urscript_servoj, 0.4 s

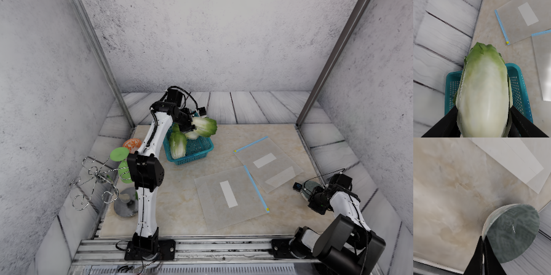R joints -38 64 32 -41 -10 -92, 187 -419 58, 33 -6 -94, 77 -57 31, 4. L joints -12 126 135 -65 23 64, 511 134 248, 43 -48 -77, -90 -24 -36, 55. Camera -134 73 878, 66 -1 -75, -1 -100 0
servoj([-0.6701, 1.1233, 0.5612, -0.7186, -0.1674, -1.6057]) # right
rq_move(244) # right
servoj([-0.2103, 2.1955, 2.3534, -1.1338, 0.4019, 1.1101]) # left
rq_move(110) # left

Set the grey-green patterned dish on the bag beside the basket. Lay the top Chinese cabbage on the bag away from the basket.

servoj([-0.6703, 1.1290, 0.5572, -0.7258, -0.1647, -1.6061]) # right
rq_move(255) # right
servoj([-0.3150, 2.1906, 2.3520, -0.9306, 0.3610, 0.8865]) # left
rq_move(216) # left
